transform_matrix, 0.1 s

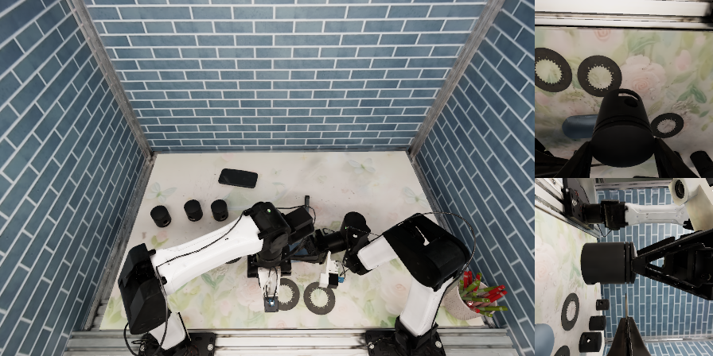R 199 -10 153, -29 96 0, 0 0 100, 2. L 144 58 175, 0 1 -100, -4 100 1, 56. Camera -130 62 889, 64 0 -77, -1 -100 0
right matrix: -0.957 0.001 -0.290 0.199 -0.290 0.001 0.957 -0.010 0.001 1.000 -0.001 0.153; gripper: 0.002
left matrix: -0.999 -0.038 -0.001 0.144 -0.038 0.999 0.007 0.058 0.000 0.007 -1.000 0.175; gripper: 0.056

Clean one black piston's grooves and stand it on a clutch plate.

right matrix: -0.958 0.010 -0.288 0.199 -0.288 0.006 0.958 -0.010 0.011 1.000 -0.003 0.152; gripper: 0.000
left matrix: -0.999 -0.050 -0.006 0.144 -0.050 0.999 0.012 0.059 0.005 0.012 -1.000 0.174; gripper: 0.015
